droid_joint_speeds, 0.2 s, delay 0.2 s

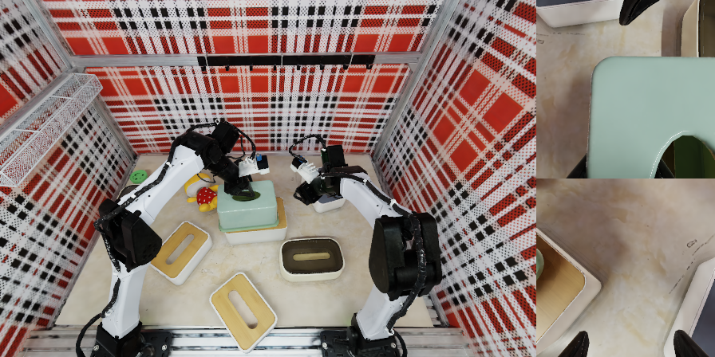R joints 8 104 78 -35 -23 -32, 433 -183 143, 42 44 -79, 71 -71 -2, 63. L joints -29 128 131 -73 28 49, 398 -9 201, 4 -55 -83, -99 -10 2, 37. Camera -53 -65 795, 64 0 -77, -1 -100 -1

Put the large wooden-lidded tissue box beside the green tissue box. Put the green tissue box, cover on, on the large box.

[-0.08, 0.12, 0.09, 0.12, 0.19, 0.28, 0.33, 0.00, -0.05, -0.19, 0.13, -0.01, 0.00, 1.00]
